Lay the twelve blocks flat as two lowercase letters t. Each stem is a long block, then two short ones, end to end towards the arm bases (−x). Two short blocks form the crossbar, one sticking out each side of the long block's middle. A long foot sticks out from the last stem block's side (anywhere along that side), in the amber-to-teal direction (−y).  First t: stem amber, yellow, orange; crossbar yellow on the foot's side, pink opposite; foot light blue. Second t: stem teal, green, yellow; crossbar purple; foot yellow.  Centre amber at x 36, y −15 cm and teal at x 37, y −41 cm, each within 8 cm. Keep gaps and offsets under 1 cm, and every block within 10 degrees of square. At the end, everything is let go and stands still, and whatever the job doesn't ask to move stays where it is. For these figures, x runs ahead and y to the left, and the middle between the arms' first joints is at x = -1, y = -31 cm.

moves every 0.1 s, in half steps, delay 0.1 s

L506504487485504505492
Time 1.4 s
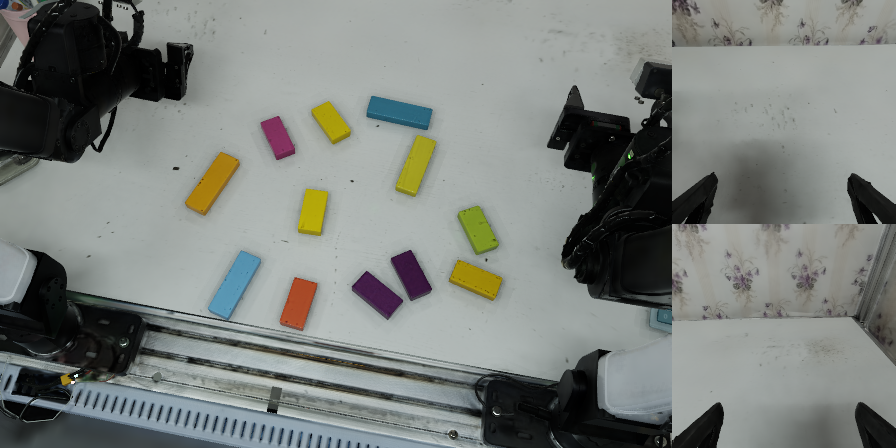C564 R584648368520518596598500480092 L438659396523546586597498475091

L513506473469506508492
L525504450459510512488
L534500432456512514492
L523512439464508513500
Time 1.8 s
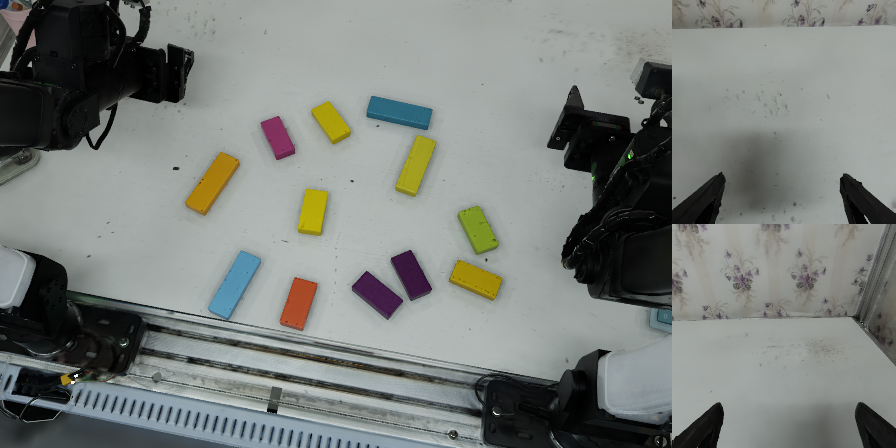C564 R584648368520518596598500480092 L442658391526558578596497471077

L519528427456506516492
L518530421455504519492
L515514438464502515500
L516504436466502513492
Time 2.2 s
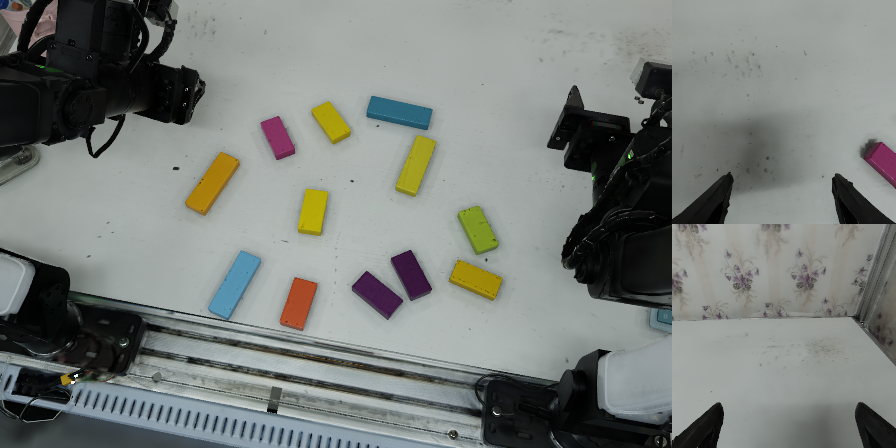C564 R584648368520518596598500480092 L447662381525573564594498466069

L515508428460502516492
L513506439468500514500
L518504432466502515495
L514508424463500517495
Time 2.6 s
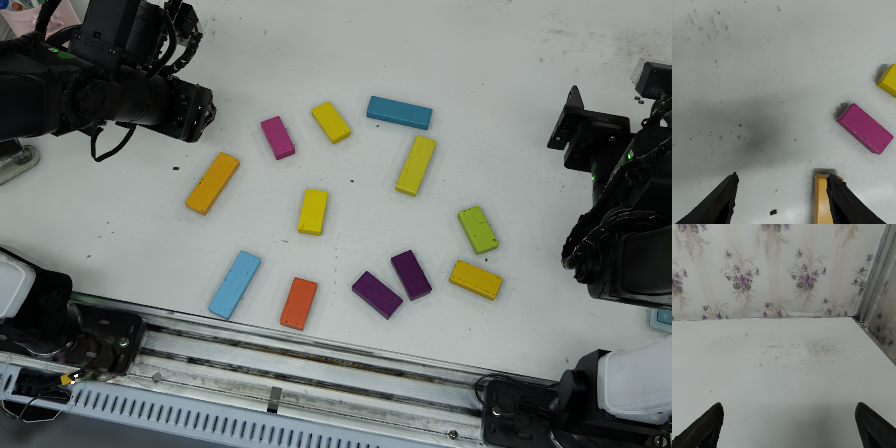C564 R584648368520518596598500480092 L451664371523584550592498462061

L511502439468500514500
L511504439468500516500
L506512438467498519500
L508512437467500519500
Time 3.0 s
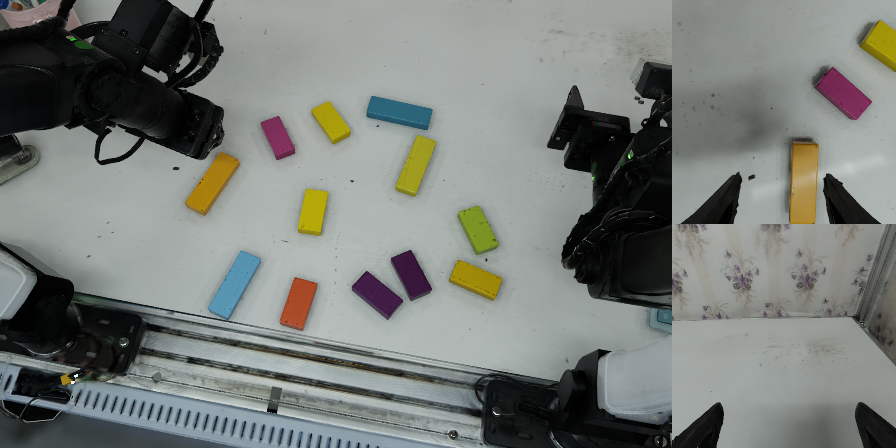C564 R584648368520518596598500480092 L455664362519591536591498459057

L504506455476498515500
L499502462474498515500
L499502464472498515500
L504502467472500515500
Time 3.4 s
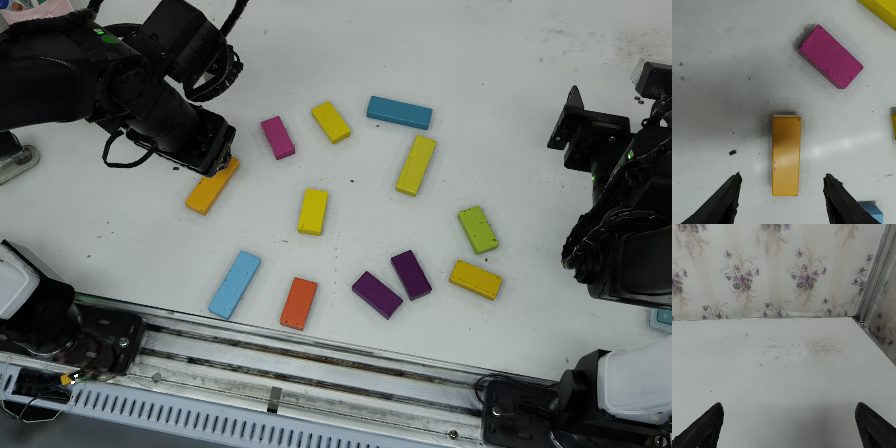C564 R584648368520518596598500480092 L457666355513596524590499457057

L502500467476500513500
L495506474476502513500
L493510483476502513500
L492514489474502513500
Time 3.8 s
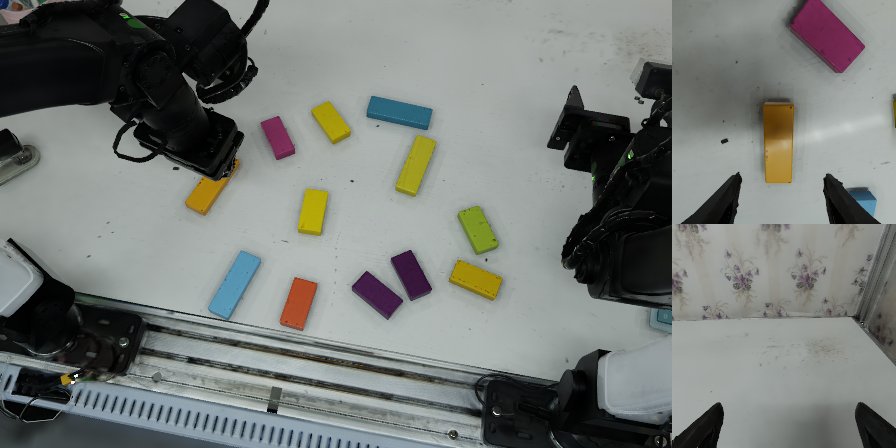C564 R584648368520518596598500480092 L458667352506599513590500456057

L494514491474504513500
L492508491478504510500
L490502492483504507500
L488498490487502507500
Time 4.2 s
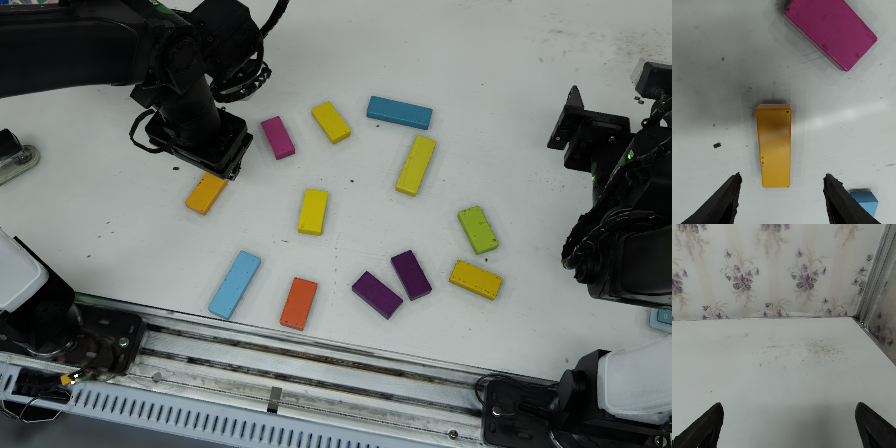C564 R584648368520518596598500480092 L459669353502600505589500454057

L490496490491500504500
L490496492493500503500
L490496492493500503500
L490496492493500503500
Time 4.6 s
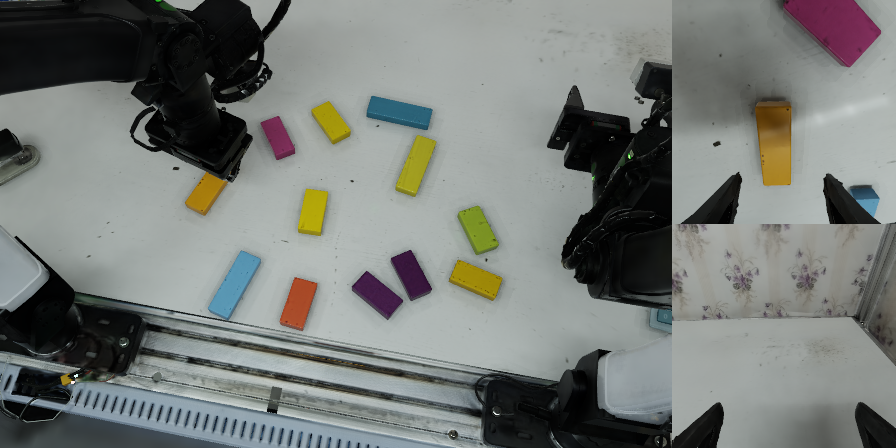C564 R584648368520518596598500480092 L458669352501600503589500454057

L493496493494500503500
L495498495
L497500496
hold
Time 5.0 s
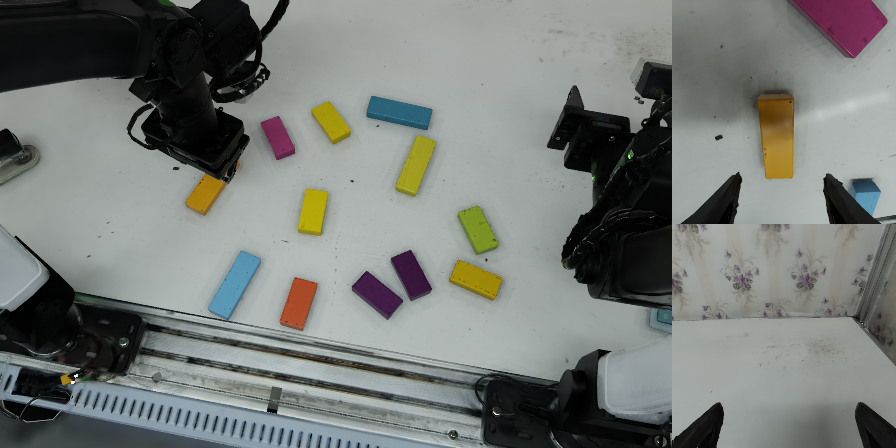C564 R584648368520518596598500480092 L457669352500600501588500453057

hold
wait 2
L498518509500498500500
L493532516
L493536516502496500500
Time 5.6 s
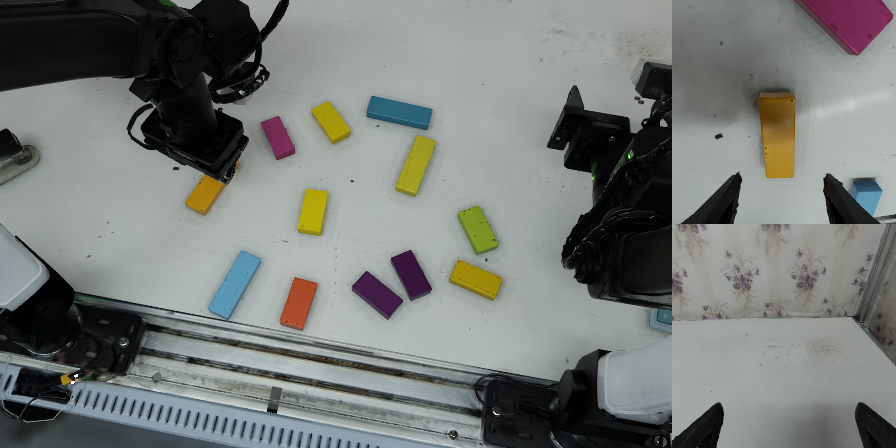C564 R584648368520518596598500480092 L457670352500600500589500454057

L496536509
L498536500
L498536498
L498534498
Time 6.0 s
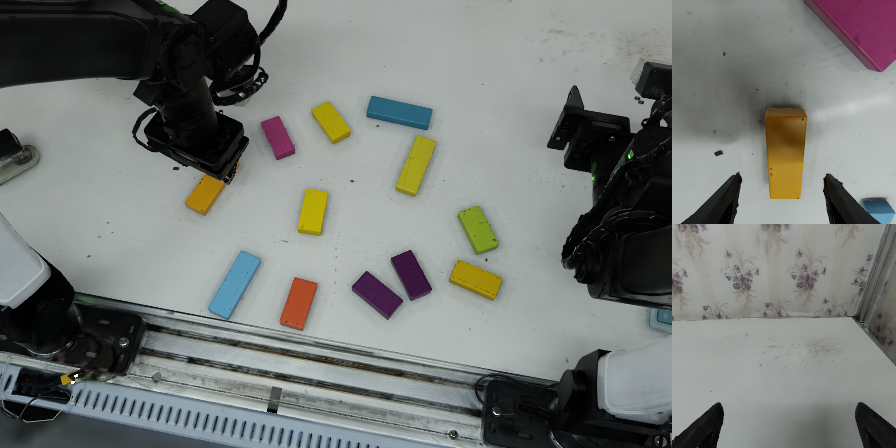C564 R584648368520518596598500480092 L457674354500600500589500455057

L498530498
L498528498
L497530496
L495528495
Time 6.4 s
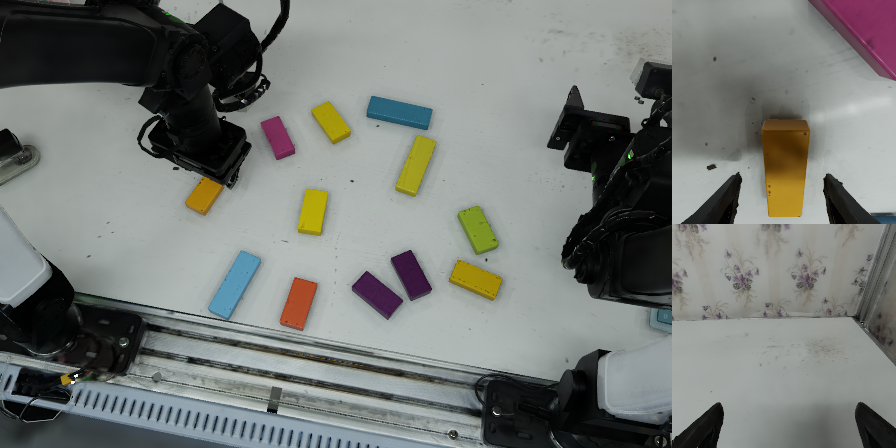C564 R584648368520518596598500480092 L457677354500600501589500455057

L495522495
L495516495
L495512495
L495512493
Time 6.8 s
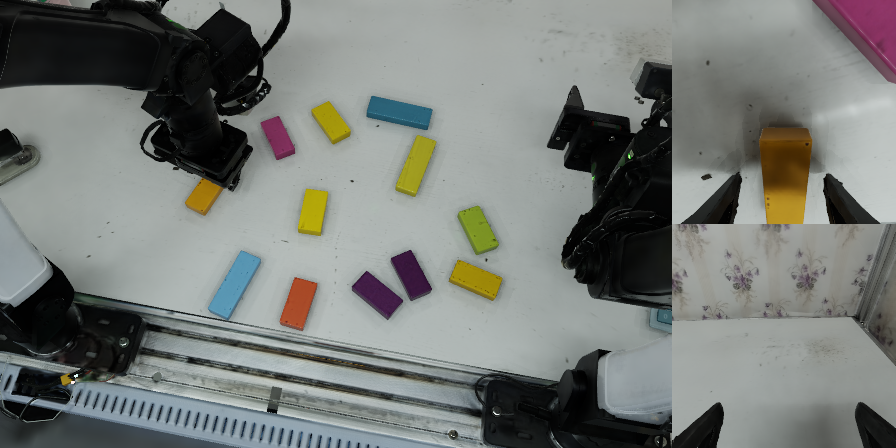C564 R584648368520518596598500480092 L457679354501600501589500455057

L492512491
L492512491
L495510493
L497504496
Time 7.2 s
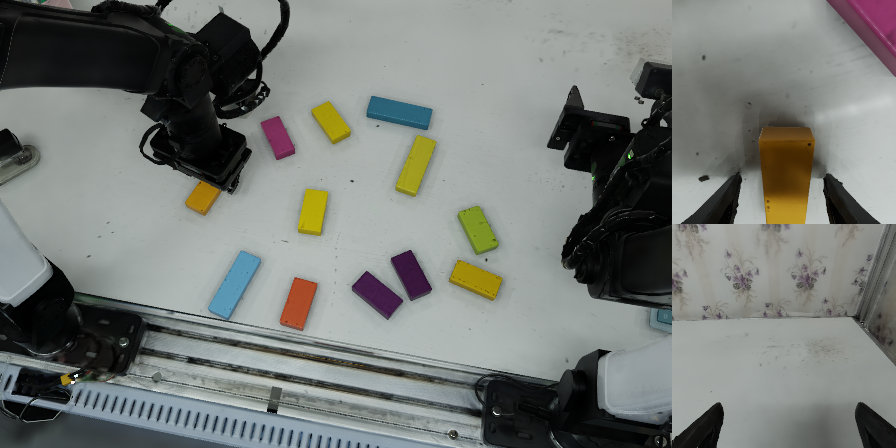C564 R584648368520518596598500480092 L456680354500600501589500455057

hold
hold
L500500500500500500461
L502500500500500498461
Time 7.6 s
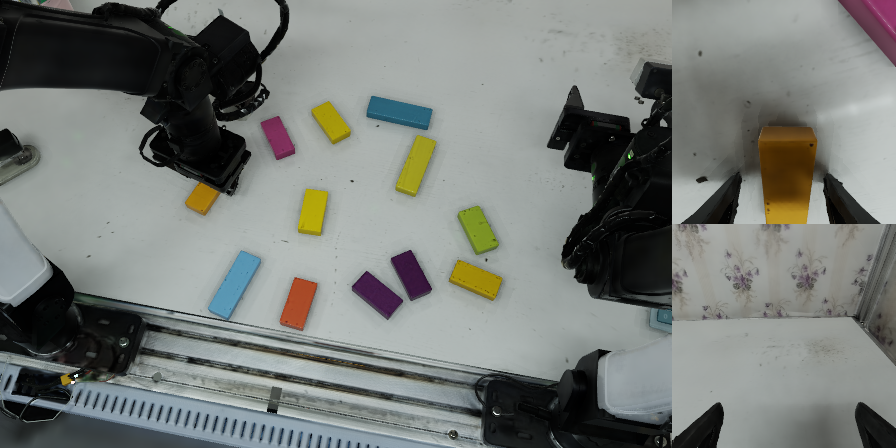C564 R584648368520518596598500480092 L456680353500600501589500455048

L502500500500500498479
L500500500500500500490
L500490500500500500490
L500482500500500500490
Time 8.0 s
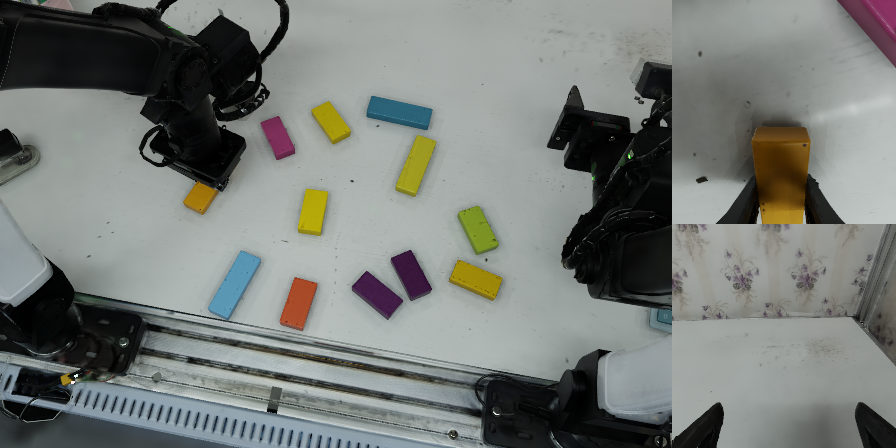C564 R584648368520518596598500480092 L456680353500600501589500455029

L500458500500496500490
L500434500500490500490
L506426521502484500490
L514428544504480497490
L516448564502480498490
